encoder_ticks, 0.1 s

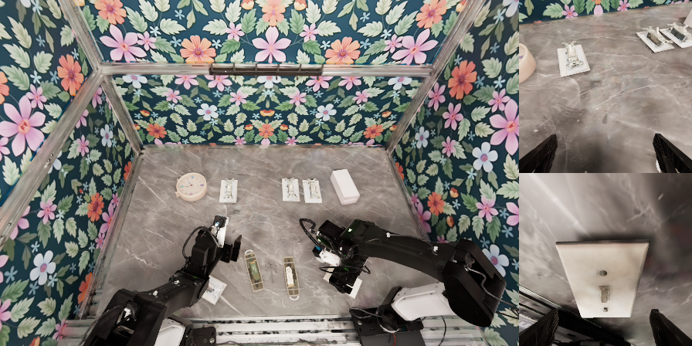R joints 40 80 42 -64 2 -9, 121 -211 54, -14 -16 -98, 75 -66 0, 86. L joints -27 73 12 33 -1 -2, 292 161 84, 79 -37 -48, -42 -91 1, 91. Camera -108 106 923, 61 -8 -79, -11 -99 2
2500,2956,2527,1318,2071,1951,86,1743,2876,2184,2418,2039,2023,91

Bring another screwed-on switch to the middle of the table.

2501,2955,2534,1335,2064,1940,86,1743,2876,2184,2418,2039,2023,92
